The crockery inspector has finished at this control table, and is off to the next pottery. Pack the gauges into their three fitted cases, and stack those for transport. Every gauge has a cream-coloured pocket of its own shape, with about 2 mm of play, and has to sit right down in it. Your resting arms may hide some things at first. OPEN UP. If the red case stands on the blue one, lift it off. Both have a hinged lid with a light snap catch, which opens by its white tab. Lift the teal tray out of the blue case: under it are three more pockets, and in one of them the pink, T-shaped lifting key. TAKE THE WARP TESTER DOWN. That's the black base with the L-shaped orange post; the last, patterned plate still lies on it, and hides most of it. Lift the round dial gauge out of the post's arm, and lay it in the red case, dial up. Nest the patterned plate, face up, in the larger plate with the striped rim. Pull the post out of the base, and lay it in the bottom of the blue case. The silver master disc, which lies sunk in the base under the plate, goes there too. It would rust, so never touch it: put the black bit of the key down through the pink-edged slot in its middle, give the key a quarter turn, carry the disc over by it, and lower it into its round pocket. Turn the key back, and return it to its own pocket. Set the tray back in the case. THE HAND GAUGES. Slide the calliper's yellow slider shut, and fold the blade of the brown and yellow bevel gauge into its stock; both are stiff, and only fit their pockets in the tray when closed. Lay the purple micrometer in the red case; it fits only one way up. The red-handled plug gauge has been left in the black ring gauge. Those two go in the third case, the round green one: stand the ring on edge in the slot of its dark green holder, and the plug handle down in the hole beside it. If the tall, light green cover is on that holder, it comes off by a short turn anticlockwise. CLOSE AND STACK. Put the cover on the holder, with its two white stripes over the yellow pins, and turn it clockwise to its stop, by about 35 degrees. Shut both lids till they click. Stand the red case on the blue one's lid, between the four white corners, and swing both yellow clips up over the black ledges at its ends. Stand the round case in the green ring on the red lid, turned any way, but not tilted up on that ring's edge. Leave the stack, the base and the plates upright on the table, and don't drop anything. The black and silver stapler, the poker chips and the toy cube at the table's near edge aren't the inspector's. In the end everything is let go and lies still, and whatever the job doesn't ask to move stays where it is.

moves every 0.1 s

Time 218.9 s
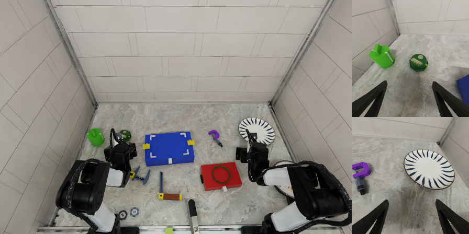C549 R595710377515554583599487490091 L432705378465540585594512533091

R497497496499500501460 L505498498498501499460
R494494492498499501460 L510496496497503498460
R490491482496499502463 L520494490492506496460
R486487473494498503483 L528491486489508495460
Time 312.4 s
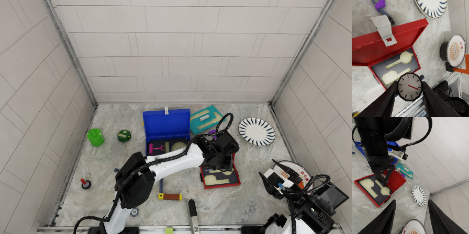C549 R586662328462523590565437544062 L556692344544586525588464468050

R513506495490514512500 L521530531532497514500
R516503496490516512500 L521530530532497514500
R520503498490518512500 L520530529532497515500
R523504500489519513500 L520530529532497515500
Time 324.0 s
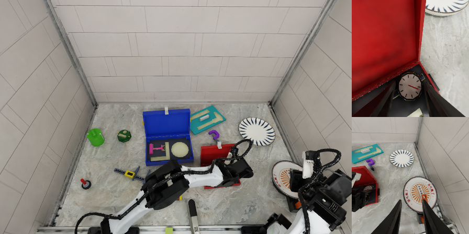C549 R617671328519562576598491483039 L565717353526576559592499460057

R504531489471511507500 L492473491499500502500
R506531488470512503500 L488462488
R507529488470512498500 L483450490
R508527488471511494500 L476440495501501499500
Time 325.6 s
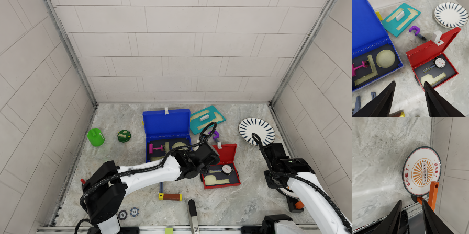C549 R611694327548585520587451500039 L526688350524576560593500462057

R509518495494497473500 L464476495
R511511496497499478500 L475482495499503499500
R511509497500497478500 L486489494499503500500
R510510497501495475500 L494495493498504500500
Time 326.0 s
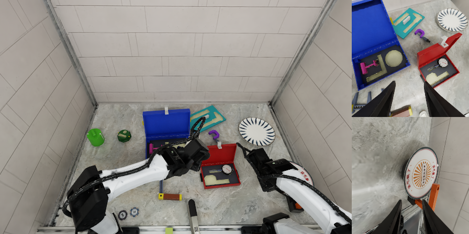C549 R611699327561576522577436507039 L519683351525575561593499463057

R508514497501492473500 L496498493498504501500
R509513497501492473500 L496497493498504500500
R511506498503495478500 L497496494499503500500
R511502497503496482500 L497496494499503500500
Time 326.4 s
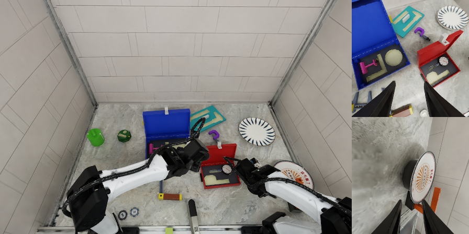C549 R610704327571564529563424514039 L519684350525576560592500462057

R511502496502496485500 L497495495
R510504493499496485500 L498495497
R510505492498495485500 L499498498
R510505492497495485500
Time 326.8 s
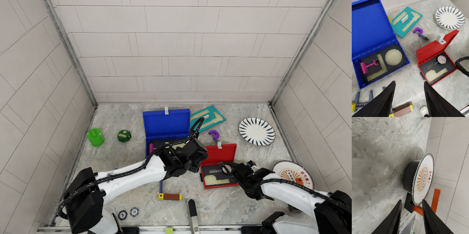C549 R610706327574559533557420517039 L518682349527576559592499460057

R510504492498496486500
R510501493498497488500
R511498494499499490500
R511496494499499491500
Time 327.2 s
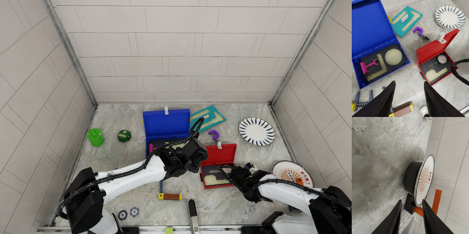C549 R609707327575557534554418519039 L518682349527576559592499460057

R511496493499499491500
R511497493498500491500
R511497493498500491500
R510497494498500492500
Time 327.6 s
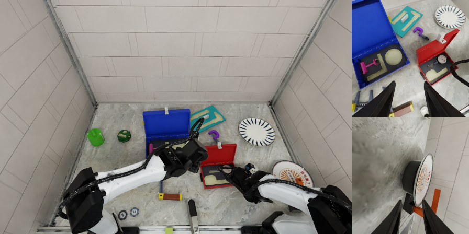C549 R611707326577554534551416519039 L518682349527576559592499460057

R508497495498499494500
R505497496498500496500
R503498497
hold
